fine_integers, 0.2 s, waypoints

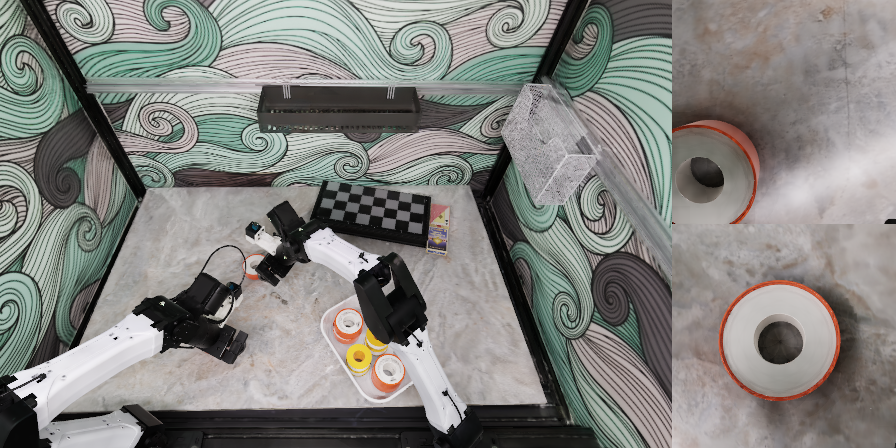R 422 101 65, 24 51 -83, 89 -46 -3, 91. L 210 185 75, 27 -12 -96, -42 -91 0, 92. Camera -131 -65 888, 64 0 -77, 0 -100 1
42246,10055,6486,-23346,-14114,-6947,9127,20978,18543,7520,29769,-6504,4464,9155

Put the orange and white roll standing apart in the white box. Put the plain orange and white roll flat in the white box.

42949,11696,6059,-23550,-13821,-7449,9178,21612,20438,7550,29766,-5820,5046,9142
